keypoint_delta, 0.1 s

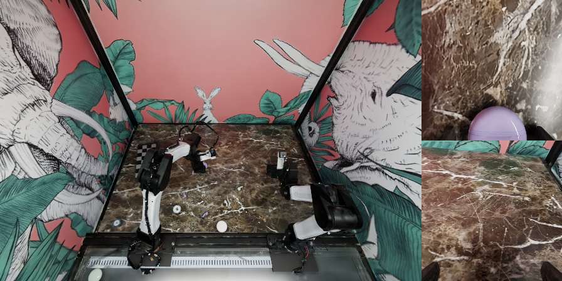R 375 821 503, 10 47 88, 99 -10 -6, 93. L -47 872 522, 35 93 8, 26 -1 -97, 74. Camera 887, 0 77 63, 100 0 0

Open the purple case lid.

R500500500 L500500500498500509502500491
